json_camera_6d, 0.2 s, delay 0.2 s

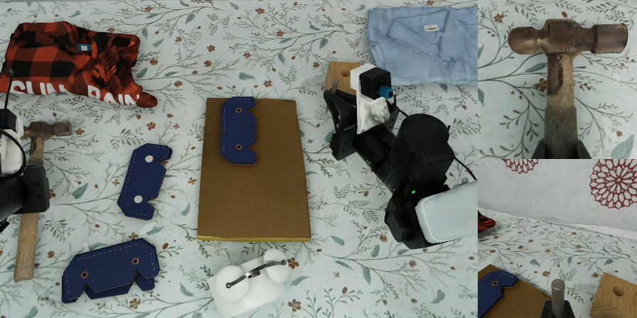R 149 -97 711, -47 -71 52, 88 -41 24, 7. L -330 33 719, -8 -16 98, 100 -7 6, 22. Camera 696, 1 -48 -88
{"right": {"position": [0.149, -0.097, 0.711], "rotation": [-0.044, -0.568, -0.822, 0.881, -0.410, 0.237], "gripper": 0.007}, "left": {"position": [-0.330, 0.033, 0.719], "rotation": [-0.059, -0.985, -0.162, 0.995, -0.070, 0.065], "gripper": 0.022}}

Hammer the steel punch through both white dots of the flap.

{"right": {"position": [0.148, -0.096, 0.713], "rotation": [-0.044, -0.573, -0.819, 0.881, -0.408, 0.238], "gripper": 0.000}, "left": {"position": [-0.328, 0.042, 0.730], "rotation": [-0.049, -0.989, -0.141, 0.997, -0.057, 0.050], "gripper": 0.000}}
